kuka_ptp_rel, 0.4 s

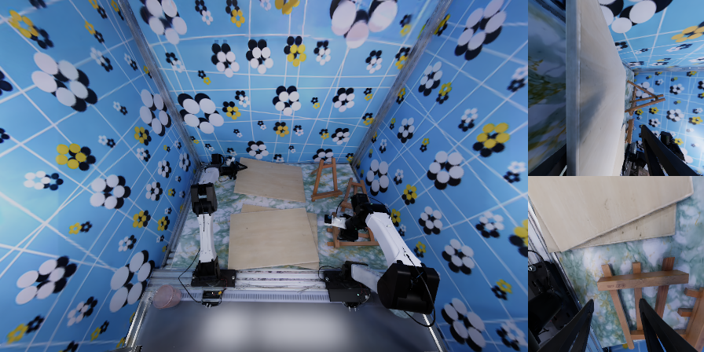R joints -7 67 50 -72 -11 -80, 180 -291 120, 4 20 -98, 96 -29 -2, 60. L joints 6 145 121 -30 64 -32, 582 211 113, 33 -86 -38, 2 -39 92, 66. Camera -114 48 905, 64 3 -77, 1 -100 -3

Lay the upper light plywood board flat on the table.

R: GRIP(59.8)
L: PTP_REL {A1 -0.58, A2 2.55, A3 2.95, A4 -6.38, A5 -10.04, A6 8.14}
L: GRIP(69.9)
